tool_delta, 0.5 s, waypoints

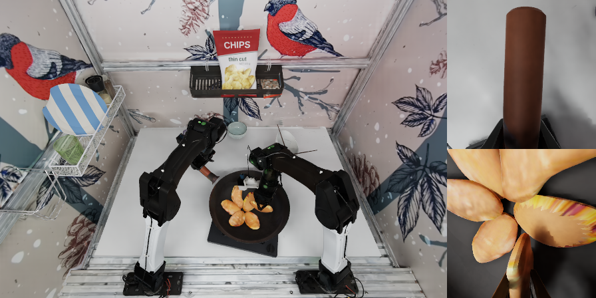R 141 782 364, -14 92 -37, 46 40 79, 17. L -115 702 510, -29 94 19, 59 2 81, 31. Camera 884, -1 77 64, 100 1 0

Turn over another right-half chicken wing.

R480495517517492511515 L500500500501501500493
